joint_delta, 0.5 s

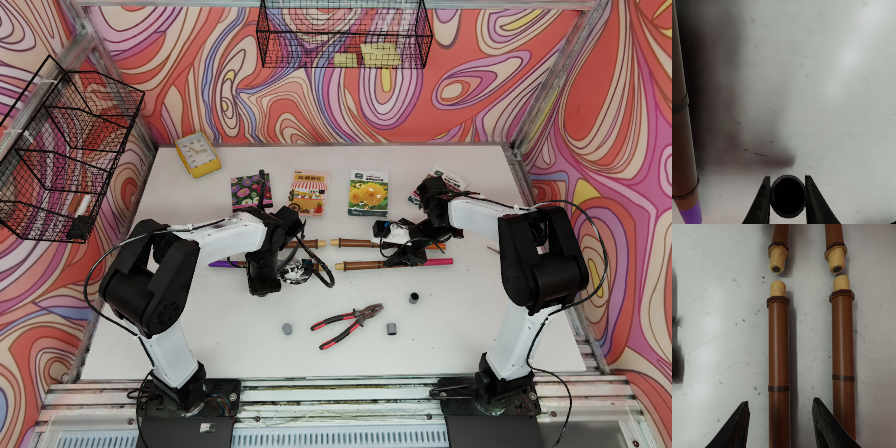R joints 15 107 64 -39 -39 -77, 312 -117 56, -3 64 -77, 100 6 1, 44. L joints -32 101 60 -57 -8 43, 236 183 29, -5 18 -98, -97 -26 0, 21. Camera -144 14 854, 57 -1 -82, -1 -100 1

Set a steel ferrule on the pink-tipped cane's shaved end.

R500500500500500500499 L485542523474465477479
